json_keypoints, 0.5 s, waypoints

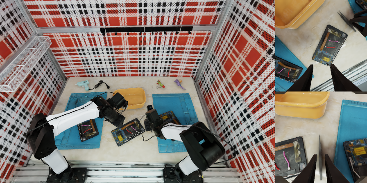R 308 -147 40, 62 18 -77, 26 -97 -2, 20. L 261 45 128, 19 -15 -97, -56 -83 2, 43. Camera -135 -86 873, 65 2 -76, 1 -100 -2
{"right": {"points": [234.2, -168.5, 131.9, 302.9, -127.3, 40.3, 313.3, -166.1, 39.4]}, "left": {"points": [238.3, 62.8, 244.0, 243.9, 18.5, 128.3, 278.9, 70.5, 127.1]}}

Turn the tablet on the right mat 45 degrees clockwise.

{"right": {"points": [248.7, -281.6, 171.0, 287.1, -219.1, 72.0, 304.5, -271.4, 61.6]}, "left": {"points": [250.1, -56.0, 217.3, 259.7, -134.3, 121.6, 267.6, -77.6, 96.5]}}
